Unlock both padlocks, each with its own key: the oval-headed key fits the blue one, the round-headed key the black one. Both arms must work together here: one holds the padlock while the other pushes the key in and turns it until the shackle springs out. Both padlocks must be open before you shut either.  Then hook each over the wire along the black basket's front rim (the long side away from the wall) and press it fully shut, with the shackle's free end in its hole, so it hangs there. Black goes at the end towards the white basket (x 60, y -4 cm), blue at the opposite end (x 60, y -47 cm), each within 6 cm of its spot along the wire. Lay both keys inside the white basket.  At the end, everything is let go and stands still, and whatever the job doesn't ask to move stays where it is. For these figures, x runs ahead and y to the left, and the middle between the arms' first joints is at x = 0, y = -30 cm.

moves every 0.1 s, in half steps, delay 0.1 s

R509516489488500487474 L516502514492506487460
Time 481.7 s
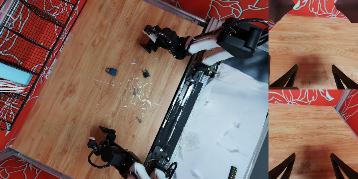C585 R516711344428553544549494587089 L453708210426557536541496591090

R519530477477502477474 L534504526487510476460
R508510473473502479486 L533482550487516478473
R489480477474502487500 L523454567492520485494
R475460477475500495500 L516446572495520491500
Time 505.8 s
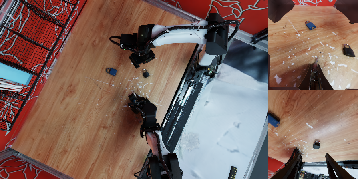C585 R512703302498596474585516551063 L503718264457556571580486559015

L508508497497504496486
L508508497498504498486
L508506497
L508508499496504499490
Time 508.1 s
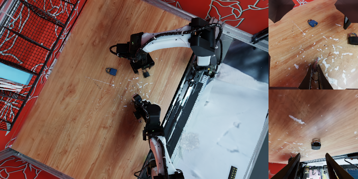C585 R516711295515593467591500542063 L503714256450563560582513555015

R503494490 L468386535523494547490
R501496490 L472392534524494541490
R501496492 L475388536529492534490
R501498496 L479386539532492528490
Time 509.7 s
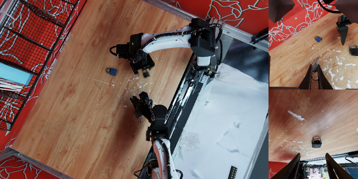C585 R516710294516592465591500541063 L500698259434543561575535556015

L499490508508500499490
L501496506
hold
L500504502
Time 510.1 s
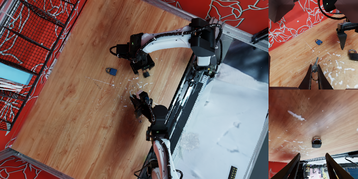C585 R516710294516592465591500541063 L500695260433539563574533558015

L502506500
L502508500
L502508500
L502506500
L502506500
L502506500
L502506500
L502506500
L500506500
L500506500
L500504500
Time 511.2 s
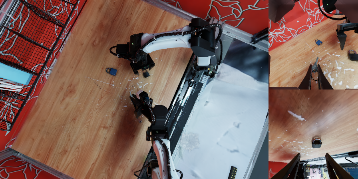C585 R516710294516592465591500541063 L500695260433539563574533558015

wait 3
R500512500500500502500
R502522498501500504500
R510532497
R516534496
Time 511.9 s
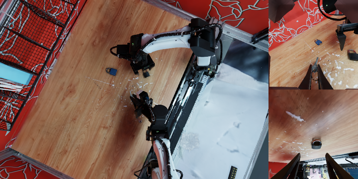C585 R517712294516592465591499541063 L500695261434540563575533558015

R510526497
R499518496501500506500
R492512497501500508500
R492512497501500506500
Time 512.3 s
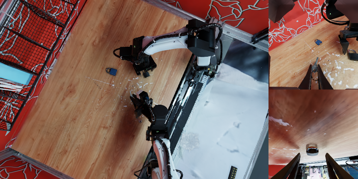C585 R519717294517592465591498541063 L500695260434540563575533558015

R499516496
R504518497
R506520497500500500500
R504516497
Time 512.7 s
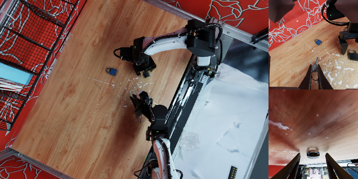C585 R519719294516593466591500541063 L500696260434540563575533558015

R499512496
R501510496
R502508498
R504508497
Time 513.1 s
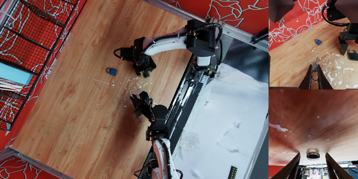C585 R519720294515593466591501541063 L500696260434540563575533558015

R504508497
R504508497
R504506497
R504506497
R504506497
R504506497
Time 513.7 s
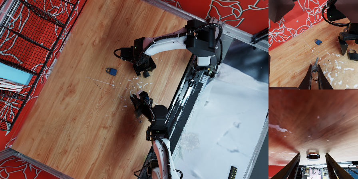C585 R519720293515593465591501541063 L500696260434540563575533558015

R504506497
R504506499502500498460
R504506499502498498460
R504506501502498498460
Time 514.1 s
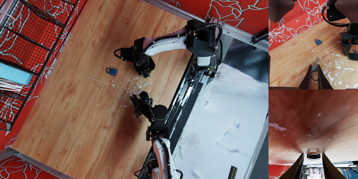C585 R519720293515592464591501541038 L500696260434540563575533558015

R503500504502498498469
R503500504502498498469
R503500504502498498469
R503500504
R503500504
R503500504
R503500504
R503500504
R503500504
R503500504
R501500504
R508490503501498496490
R514482502501500492490
R510460501499502494490
R506438497
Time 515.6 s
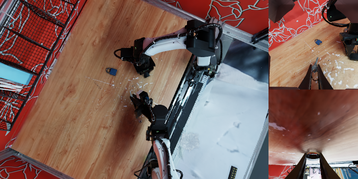C585 R520720293516592464591500541032 L500696260434540563575533558015

R461410493498508512490
R414384488496510531490
R393390482493512539490
R396402478490512542490
